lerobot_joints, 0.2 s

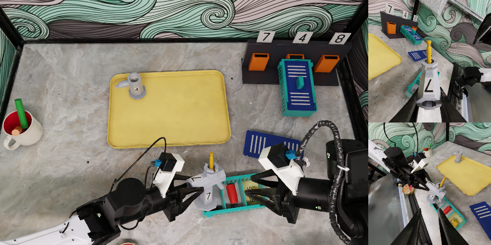R joints 11 48 55 -60 -49 -26, 159 -142 269, 26 81 -52, 86 -44 -26, 33. L joints -55 74 24 34 12 -26, 187 -27 165, 37 -89 -28, -76 -46 47, 36. Camera 3 2 901, 43 -1 -90, 0 -100 0
{"right_j1.pos": 11.1, "right_j2.pos": 47.5, "right_j3.pos": 54.8, "right_j4.pos": -59.8, "right_j5.pos": -48.9, "right_j6.pos": -25.6, "right_grip.pos": 35, "left_j1.pos": -54.5, "left_j2.pos": 74.1, "left_j3.pos": 23.7, "left_j4.pos": 33.7, "left_j5.pos": 11.9, "left_j6.pos": -25.9, "left_grip.pos": 38}

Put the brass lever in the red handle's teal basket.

{"right_j1.pos": 23.3, "right_j2.pos": 46.3, "right_j3.pos": 53.0, "right_j4.pos": -39.5, "right_j5.pos": -37.5, "right_j6.pos": 0.6, "right_grip.pos": 34, "left_j1.pos": -54.8, "left_j2.pos": 73.1, "left_j3.pos": 22.9, "left_j4.pos": 37.3, "left_j5.pos": 8.5, "left_j6.pos": -26.4, "left_grip.pos": 0}
